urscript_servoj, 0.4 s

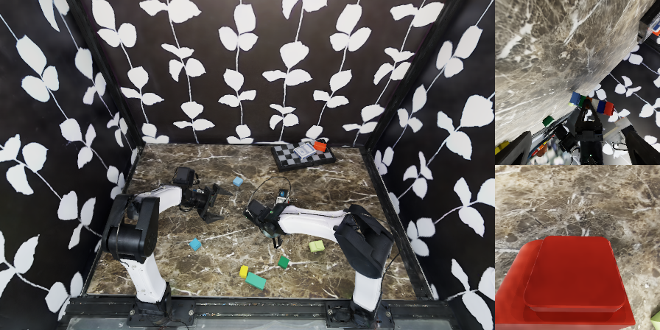R joints 54 109 68 -41 40 66, 304 -86 68, 57 -31 -76, -33 -93 13, 31. L joints -6 104 57 -22 55 -62, 337 128 97, 11 -84 -53, 65 -34 68, 92. Camera -125 52 898, 64 -1 -77, 0 -100 1
servoj([0.9417, 1.8969, 1.1882, -0.7164, 0.7017, 1.1581]) # right
rq_move(171) # right
servoj([-0.1113, 1.8140, 0.9968, -0.3900, 0.9615, -1.0750]) # left
rq_move(3) # left

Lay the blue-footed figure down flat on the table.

servoj([0.7622, 1.9679, 1.4709, -1.0978, 0.1026, 0.8135]) # right
rq_move(255) # right
rq_move(5) # left
